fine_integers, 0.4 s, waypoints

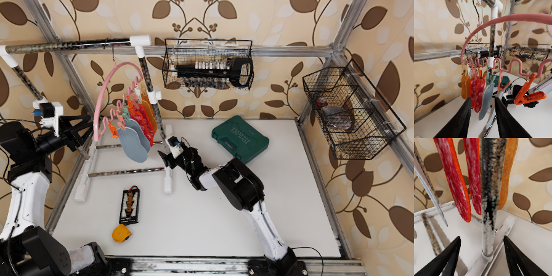R 456 124 117, 68 73 -8, 74 -68 0, 70. L 348 312 394, 71 -70 -1, -70 -71 1, 40. Camera -120 -65 887, 64 1 -77, 1 -100 0
45558,12355,11740,-18096,-7952,-16749,7025,34776,31182,39351,17735,-7141,17477,3993

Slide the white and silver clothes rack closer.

47925,14109,10782,-18373,-7934,-16637,7020,34776,31182,39351,17735,-7136,17475,3998
